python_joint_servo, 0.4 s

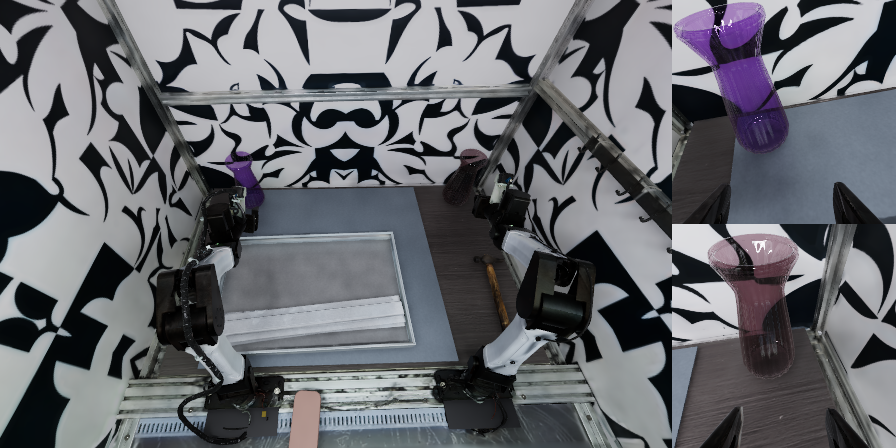R joints -17 102 65 13 -6 -1, 511 -446 179, 90 -18 -41, -20 -98 -1, 52. L joints 9 101 56 25 11 13, 509 347 161, 93 -6 -35, -12 -98 -14, 64. Camera -101 72 880, 60 -2 -80, -3 -100 0
right.servo_j([-0.305, 1.784, 1.136, 0.221, -0.097, -0.018])
right.gripper.move(0.052)
left.servo_j([0.154, 1.756, 0.985, 0.429, 0.186, 0.227])
left.gripper.move(0.064)

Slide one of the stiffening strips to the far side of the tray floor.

right.servo_j([-0.481, 1.572, 0.924, -0.232, -0.289, -0.222])
left.servo_j([0.089, 1.419, 0.743, 0.035, 0.351, 0.538])
